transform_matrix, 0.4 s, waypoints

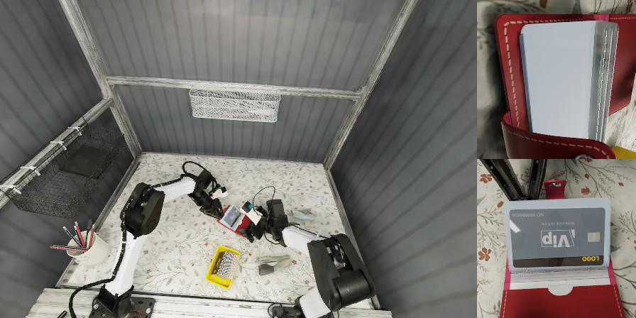R 318 -111 52, 39 65 -65, 86 -51 1, 93. L 353 10 25, -28 -66 -70, -35 -61 72, 25. Camera -78 -69 843, 70 1 -71, 5 -100 3
right matrix: 0.326 0.861 0.391 0.318 0.560 -0.509 0.654 -0.111 0.762 0.006 -0.648 0.052; gripper: 0.093
left matrix: 0.895 -0.346 -0.282 0.353 -0.443 -0.606 -0.661 0.010 0.058 0.716 -0.696 0.025; gripper: 0.025

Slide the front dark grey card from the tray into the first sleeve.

right matrix: 0.330 0.866 0.375 0.313 0.571 -0.500 0.651 -0.115 0.752 -0.001 -0.660 0.054
left matrix: 0.905 -0.336 -0.260 0.349 -0.420 -0.625 -0.658 0.006 0.059 0.705 -0.707 0.053; gripper: 0.040
